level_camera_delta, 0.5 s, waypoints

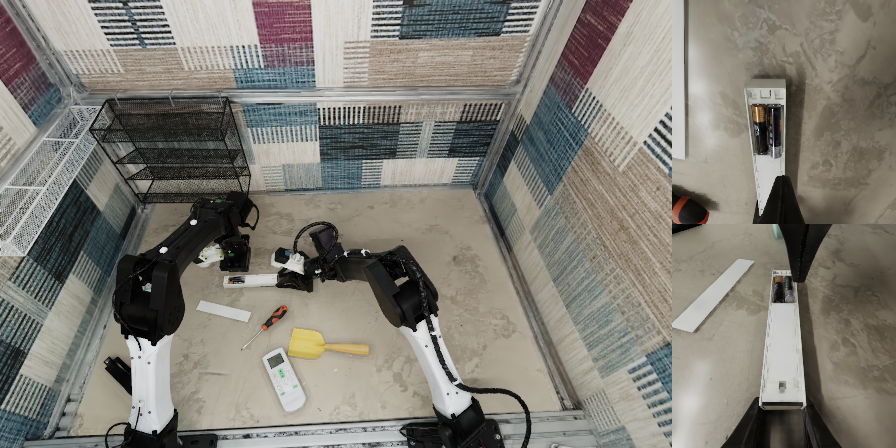R -164 879 513, -88 47 -4, -4 0 100, 28. L -263 830 520, 1 100 3, -5 -3 100, 0. Camera 891, -1 78 63, 100 1 0

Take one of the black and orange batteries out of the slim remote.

R502502500499501498472 L501491496498500500500
